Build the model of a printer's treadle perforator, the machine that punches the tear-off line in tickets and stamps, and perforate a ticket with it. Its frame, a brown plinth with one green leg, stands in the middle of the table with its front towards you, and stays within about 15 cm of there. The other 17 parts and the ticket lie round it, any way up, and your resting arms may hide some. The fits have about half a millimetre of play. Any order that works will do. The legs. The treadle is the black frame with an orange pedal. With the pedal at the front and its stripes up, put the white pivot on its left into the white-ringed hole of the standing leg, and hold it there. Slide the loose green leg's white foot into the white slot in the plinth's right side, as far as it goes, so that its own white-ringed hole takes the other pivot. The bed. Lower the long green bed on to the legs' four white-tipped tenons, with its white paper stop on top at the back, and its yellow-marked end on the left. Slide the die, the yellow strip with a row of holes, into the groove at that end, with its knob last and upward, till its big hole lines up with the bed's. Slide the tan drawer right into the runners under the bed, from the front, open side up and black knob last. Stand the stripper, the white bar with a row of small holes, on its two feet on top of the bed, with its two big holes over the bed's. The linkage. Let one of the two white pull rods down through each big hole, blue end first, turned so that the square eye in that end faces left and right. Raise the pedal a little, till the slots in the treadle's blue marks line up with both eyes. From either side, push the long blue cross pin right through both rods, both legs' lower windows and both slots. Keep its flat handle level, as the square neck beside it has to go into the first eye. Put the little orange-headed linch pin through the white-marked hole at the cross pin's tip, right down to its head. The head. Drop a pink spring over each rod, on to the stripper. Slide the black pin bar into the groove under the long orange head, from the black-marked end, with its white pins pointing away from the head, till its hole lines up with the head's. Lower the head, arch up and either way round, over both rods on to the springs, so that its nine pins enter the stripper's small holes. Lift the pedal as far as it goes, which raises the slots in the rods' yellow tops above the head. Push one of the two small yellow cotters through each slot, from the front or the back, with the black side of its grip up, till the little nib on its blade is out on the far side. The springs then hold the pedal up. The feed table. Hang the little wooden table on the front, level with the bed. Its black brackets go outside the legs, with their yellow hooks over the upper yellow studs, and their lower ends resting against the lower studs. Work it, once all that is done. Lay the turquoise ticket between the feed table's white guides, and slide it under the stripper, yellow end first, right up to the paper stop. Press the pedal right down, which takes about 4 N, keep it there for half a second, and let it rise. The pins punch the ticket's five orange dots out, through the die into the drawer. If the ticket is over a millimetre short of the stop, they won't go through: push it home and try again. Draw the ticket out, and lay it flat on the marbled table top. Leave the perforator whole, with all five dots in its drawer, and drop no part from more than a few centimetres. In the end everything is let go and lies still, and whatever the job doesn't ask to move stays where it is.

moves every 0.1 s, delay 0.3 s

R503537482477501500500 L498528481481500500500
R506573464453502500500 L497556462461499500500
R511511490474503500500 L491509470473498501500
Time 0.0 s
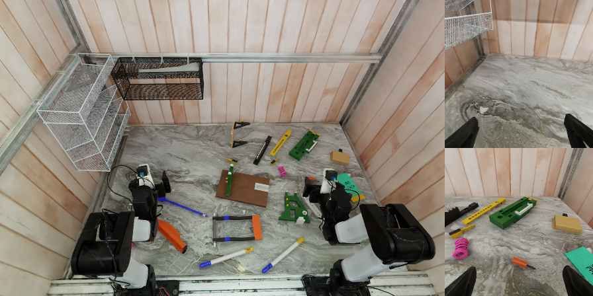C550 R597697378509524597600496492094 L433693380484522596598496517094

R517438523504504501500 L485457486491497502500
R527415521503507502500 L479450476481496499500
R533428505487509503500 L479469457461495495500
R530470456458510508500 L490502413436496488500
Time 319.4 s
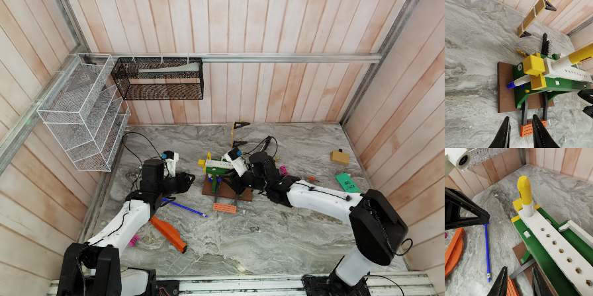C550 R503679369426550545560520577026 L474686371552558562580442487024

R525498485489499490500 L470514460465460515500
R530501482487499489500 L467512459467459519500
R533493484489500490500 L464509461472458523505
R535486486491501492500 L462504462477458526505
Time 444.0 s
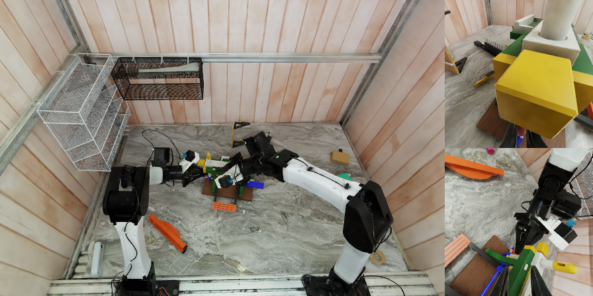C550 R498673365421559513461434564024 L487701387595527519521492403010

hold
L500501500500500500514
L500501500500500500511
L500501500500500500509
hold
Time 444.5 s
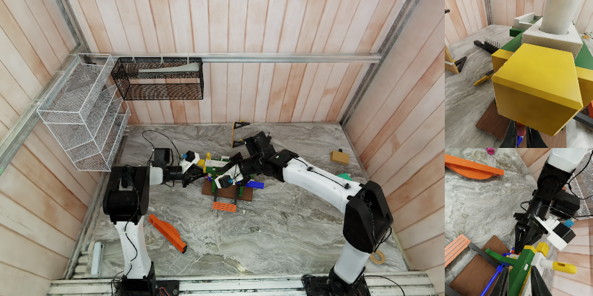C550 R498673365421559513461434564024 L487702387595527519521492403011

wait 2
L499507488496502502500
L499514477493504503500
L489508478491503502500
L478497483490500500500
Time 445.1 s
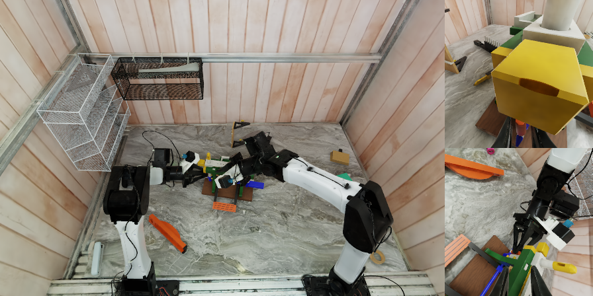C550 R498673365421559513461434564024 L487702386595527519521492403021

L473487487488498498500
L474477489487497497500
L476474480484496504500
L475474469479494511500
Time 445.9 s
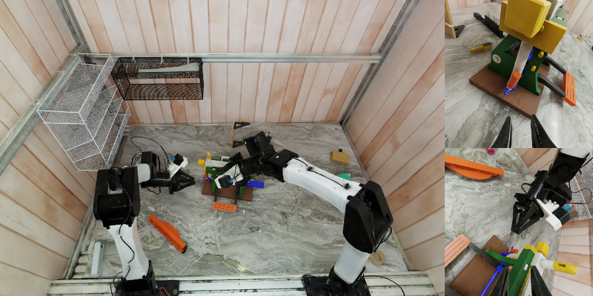C550 R498673365421559513461434564024 L473703377591538517530470409022

L460474418481497539506
L459484413479496539500
L452497421481494541506
L446504431485491543500
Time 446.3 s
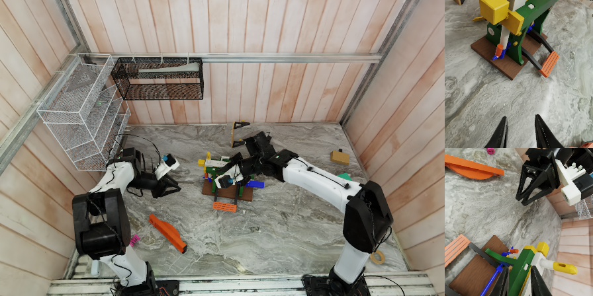C550 R498673365421559513461434564024 L460691362572567517546472416031

L444510433483489541506
L446512431481487539500
L451518452488484530506
L455522475496483524500
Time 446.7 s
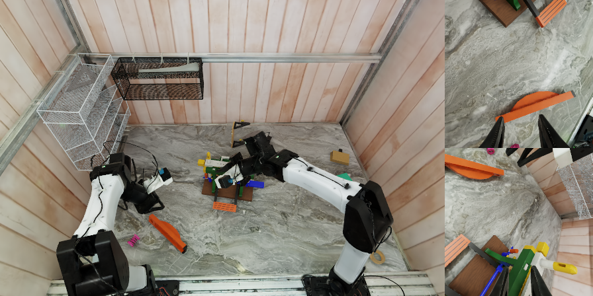C550 R498673365421559513461434564024 L447688343540591513560485421038

L460529486497483517505
L464532490496485514500
L471530488494487511500
L476527487492490508500
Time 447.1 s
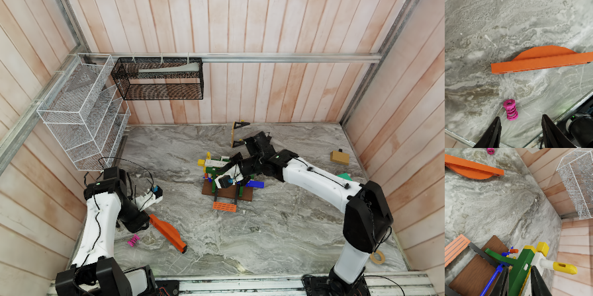C550 R498673365421559513461434564024 L434695330512599507573496432045

L484516491494493506500
L489506494497496505500
L494500496499498504500
L496498495499498503500
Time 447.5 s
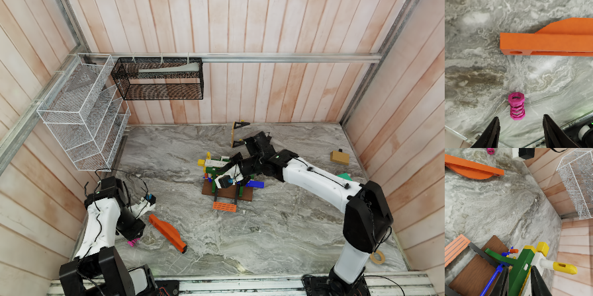C550 R498673365421559513461434564024 L426705327503600502581499441047

L498498494498498502500
L498497494498498502500
L499498494
L500498494
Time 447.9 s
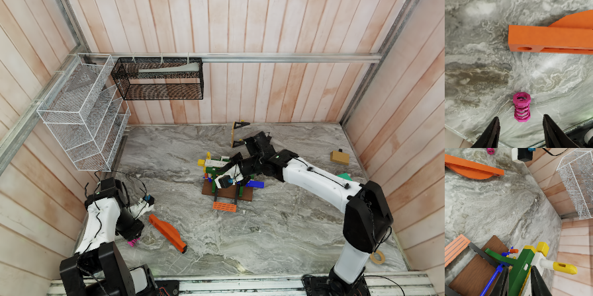C550 R498673365421559513461434564024 L424706327501600502581500442047

L501498495
L501499497
L501500498
hold
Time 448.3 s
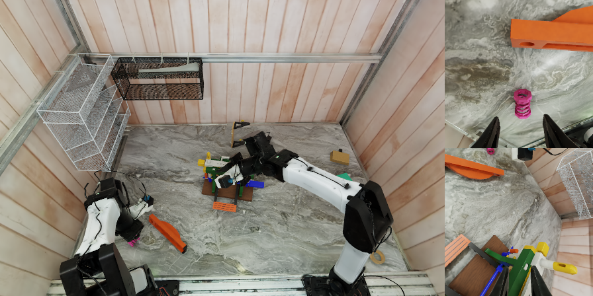C550 R498673365421559513461434564024 L424706326499600501582502443047

hold
hold
hold
L498509506502500500500
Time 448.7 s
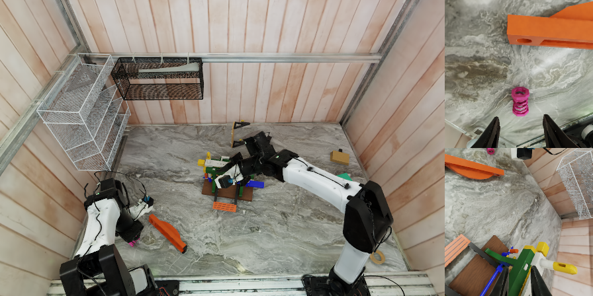C550 R498673365421559513461434564024 L424706325499600500582501443047

L496517510504500501500
L495520512505500501500
L496520512505500501500
L496517511505500501500
L497514509504501500500
L498512506502501500500
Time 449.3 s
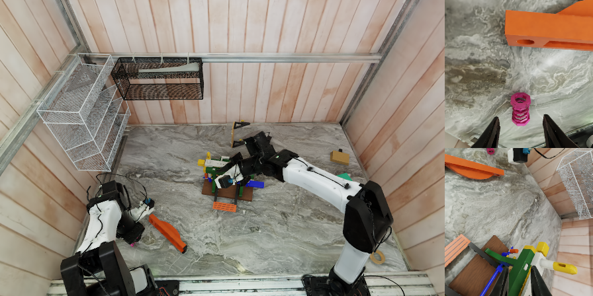C550 R498673365421559513461434564024 L424710326499600500583501444047

L500510504501501499500
L501509502500501499500
L502509500499501498500
L502509499
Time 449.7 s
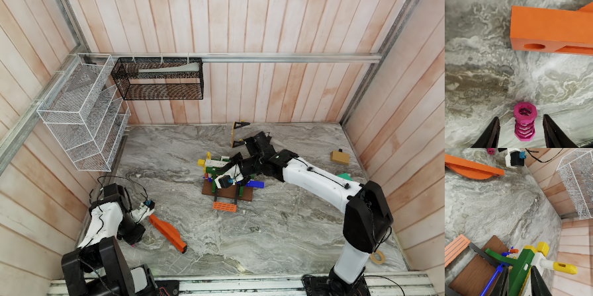C550 R498673365421559513461434564024 L423714326498600502583502444047

L502508500
L502505501
L501503503
L500502504
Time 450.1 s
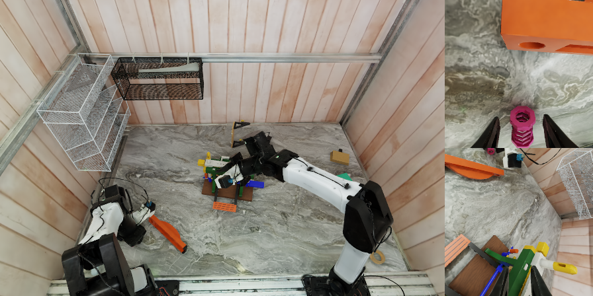C550 R498673365421559513461434564024 L424716325499600500583501444047

L501502504
L501502504
L501502503
L501502502
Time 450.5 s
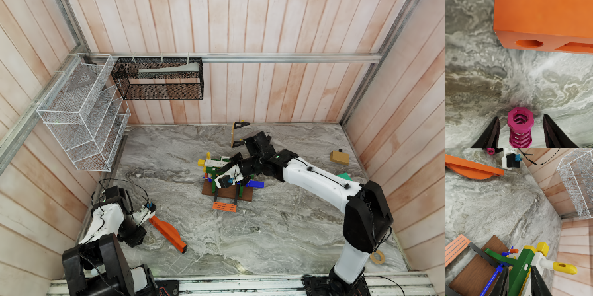C550 R498673365421559513461434564024 L424717325499600500583501444047

L501501501
hold
hold
L501500500499500500480
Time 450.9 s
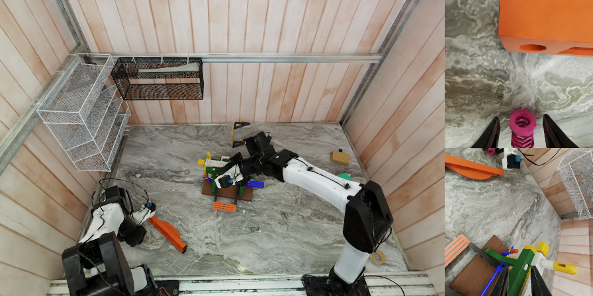C550 R498673365421559513461434564024 L424717326499600500583501444047

L500500500499500500480
L500500500499500500489
hold
hold
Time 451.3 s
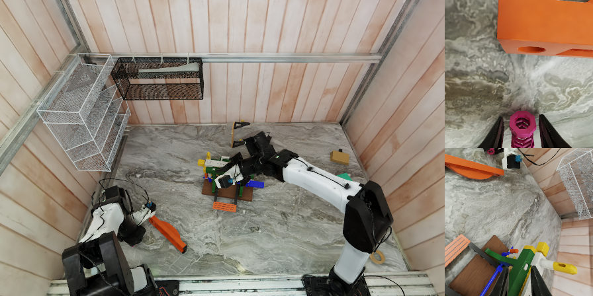C550 R498673365421559513461434564024 L424717326500600500582500443033

hold
L500499500500500500473
L500499500500500500473
L500499500500500500477
L500499500500500500477
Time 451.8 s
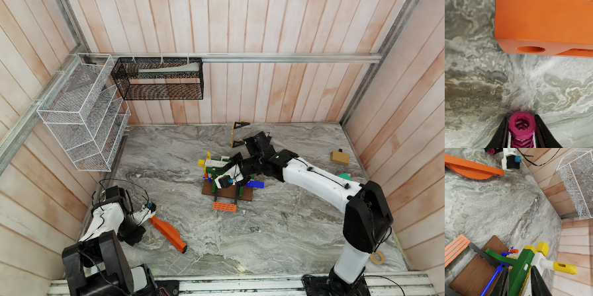C550 R498673365421559513461434564024 L424717325500600500582500443026

L500499500500500500477
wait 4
L499490501
L499480501
L499474502
L500472500
L502481496
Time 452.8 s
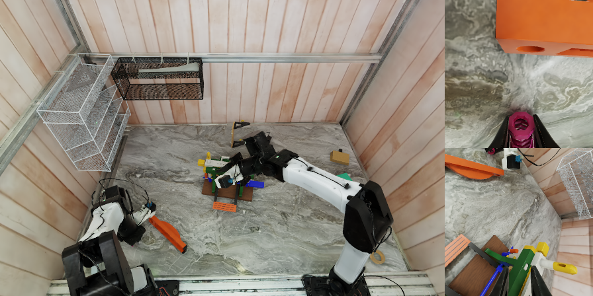C550 R498673365421559513461434564024 L424716326500600500582500443025

L503491494
L503497494
L501499497
L501499499
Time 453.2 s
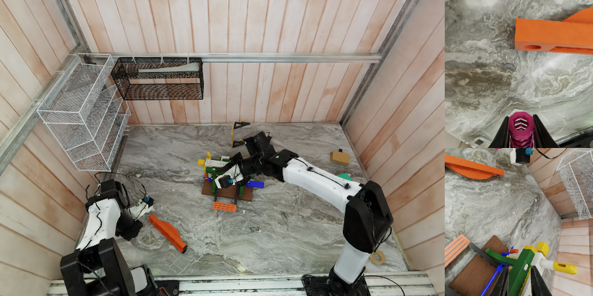C550 R498673365421559513461434564024 L423709327500600501582501443024

hold
hold
R507497502
R514495505
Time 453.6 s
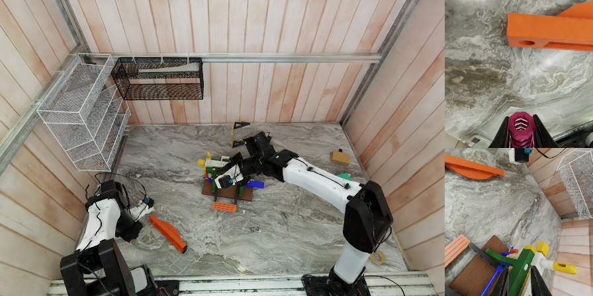C550 R498673365421559513461434564024 L424709326500600499582499443024

R519493504501501500500
R524491504
R524489501
R525486497502500500500
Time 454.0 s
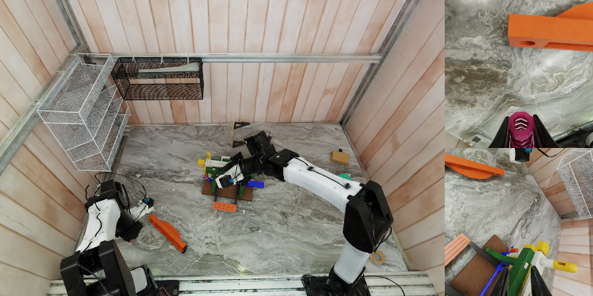C550 R499673366421559513461434564024 L424708326500600500582500443024

R525486496 L502500495498500499490
R525488495 L504500491496500499490
R524489495501499499500 L509490495497504498490
R524491495 L514481500499508498490
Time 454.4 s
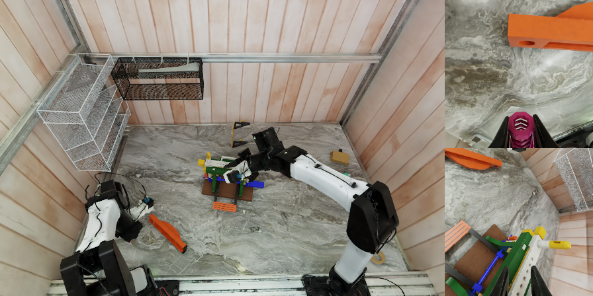C550 R506671369421559516463433564024 L424708326500600500582500443024

R524492494500500499500 L515465515505513503490
R524492494 L515453527509516508490
R524492493500501500500 L516445553520514515490
R523492493 L514442574530510520490
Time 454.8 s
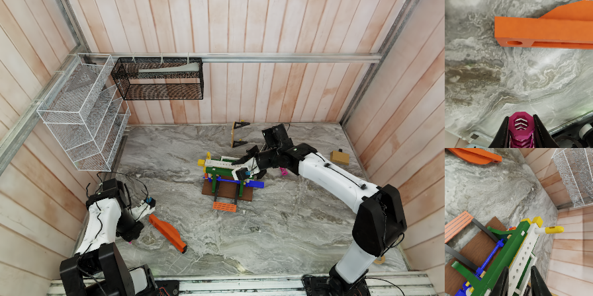C550 R513669371421559517463433564024 L426705325501600499580499440024

R523492492 L518443585537504518490
R522492493500500500500 L519442592542499515490
R522493492499501500500 L526441590543494510490
R521494492 L531440587544492505490
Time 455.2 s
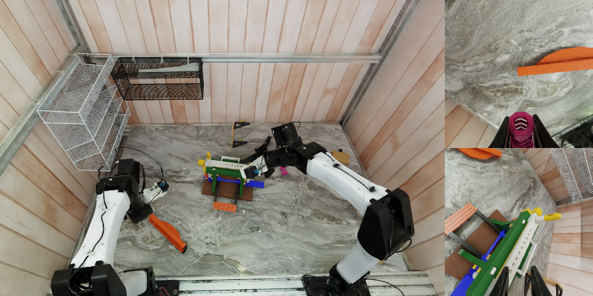C550 R519668372422559519465432565024 L434689341491597520564521426024

R521494492498501500500 L538439581545489499490
R521495492 L542435576546488494490
R521495491498501500500 L548430570547487487490
R520495491 L553426565548486482490
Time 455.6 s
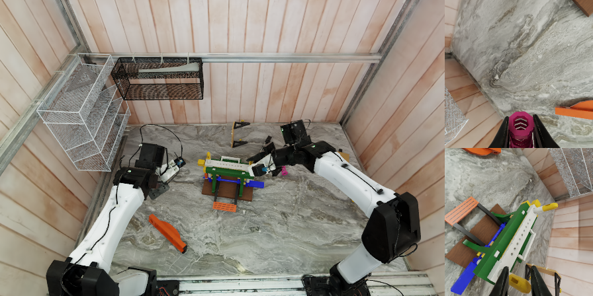C550 R526666373422559521467432565024 L446675363484583553558551437024

R519496490497501501500 L557424556549486475490
R519496491497501501500 L560422549549486469490
R518497490497501501500 L563421538549487461490
R517496491497501501500 L566420530548488455490
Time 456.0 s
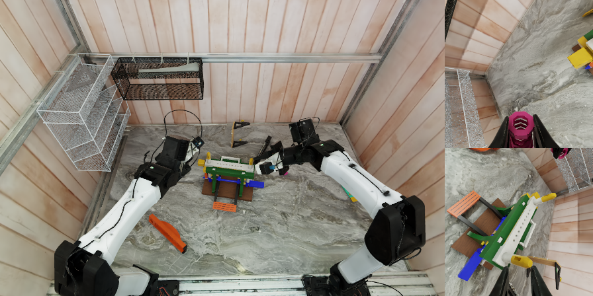C550 R532665373423559523468433567024 L464662380488561578565565460024

R517497490496501502500 L570426517545492449490
R517497490495501502500 L572432507541496446490
R518496490494501504500 L570451496534499451490
R518495489492501506500 L566469489527501456490
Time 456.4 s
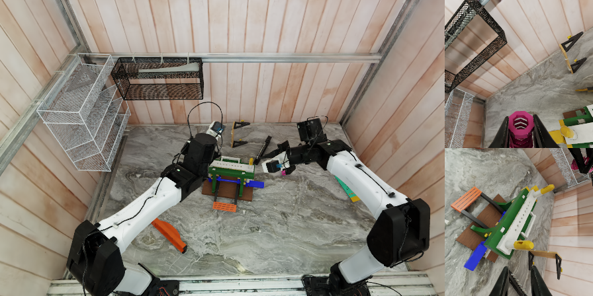C550 R537665374423559524471434569024 L487649389497532595584553485024

R517492489481505514500 L555494485518502466490
R515490489470508522500 L546514484511502473490
R510503499468508520500 L533527487505502480490
R505518509469507516500 L527532489502502485490
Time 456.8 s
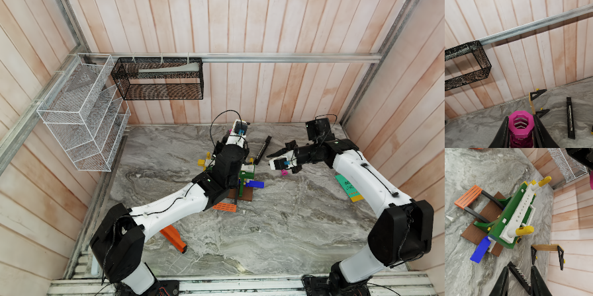C550 R543664375422557524477436574024 L513641387509507599597521490024

R493525511473502512500 L518524492502502487490
R486518508479499512500 L513515494504502487490
R487503503488498510500 L506503497505500488490
R491493500494498507500 L502496499505499490490
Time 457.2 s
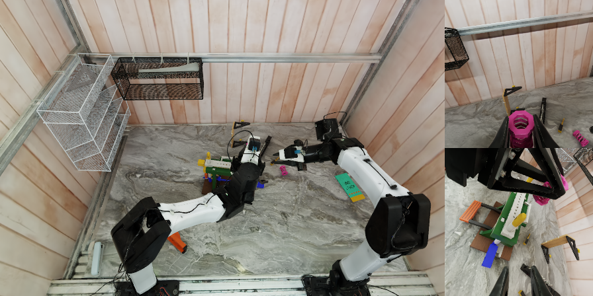C550 R547667377415549519494455589024 L526653382515505599598510484024

R494490498497498505500 L501492500505499491490
R495492497498498504500 L500493500504499492490
R495496495497499503500 L500494500504499493490
R496498495497499502500 L500495499503499494490
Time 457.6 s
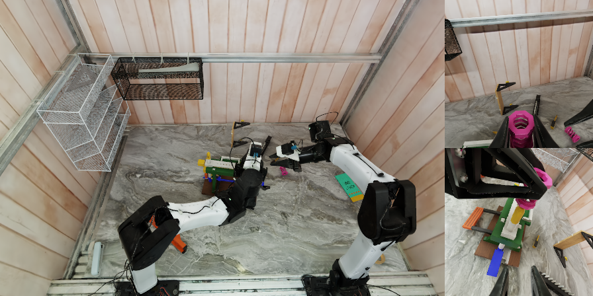C550 R545671380412545513497466594024 L528657381517504598598506483024

R497498496497499501500 L500496500503499495490
R498499496 L500497500502499496490
R499500497 L500498500502499497490
L499498500
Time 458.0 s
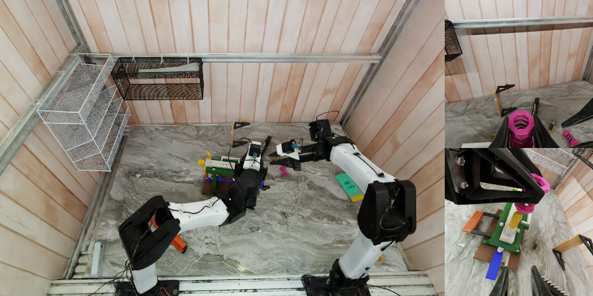C550 R545670380411544513497466594024 L529656381517502599599503483024

L499498499
hold
hold
hold
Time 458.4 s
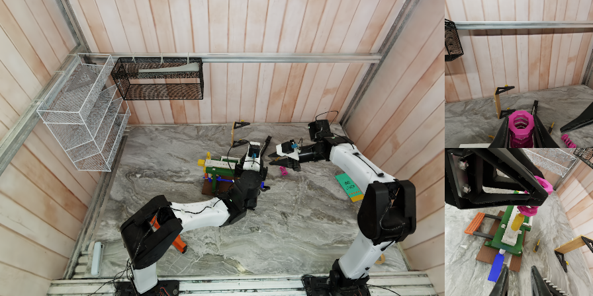C550 R544670379411543511497468595024 L529655381516500599599500484024

hold
L501501499
L501501498
L501506498
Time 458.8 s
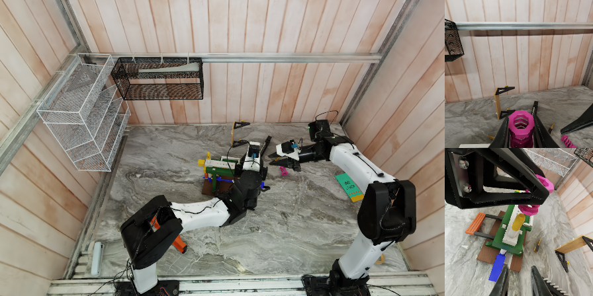C550 R544669379411543511496468595024 L529655381516500599599499484024

L500511499
L500509500
L501508501
L501506501
L500506501
L500508501
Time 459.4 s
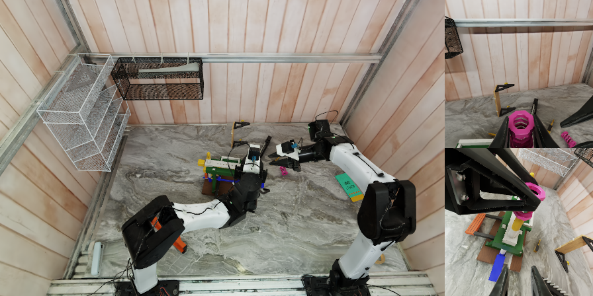C550 R544669379411543511496468595024 L529658380516500599599500484024

L500508501
L500507501
L500507501
L500507501
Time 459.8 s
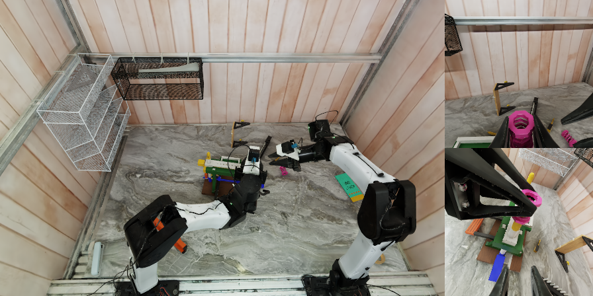C550 R544669379411543511496468595024 L529660380516500599599500484024

L500505501
L500503501
hold
hold
